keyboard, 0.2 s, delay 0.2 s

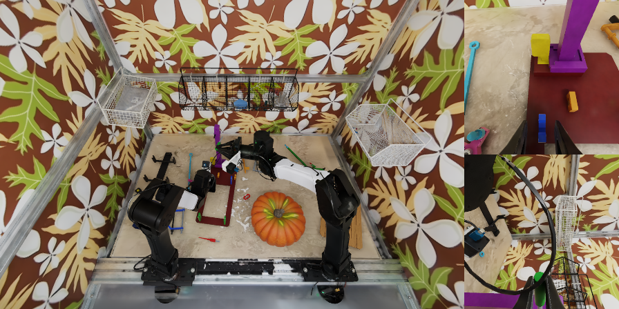R -51 605 520, -96 9 25, -6 -99 12, 12. L -118 838 522, 11 57 81, 99 0 -13, 28. Camera 881, 0 78 63, 100 0 0

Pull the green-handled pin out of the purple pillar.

R> d17 f11 s2 k6 e5 l2 x12 L> x1
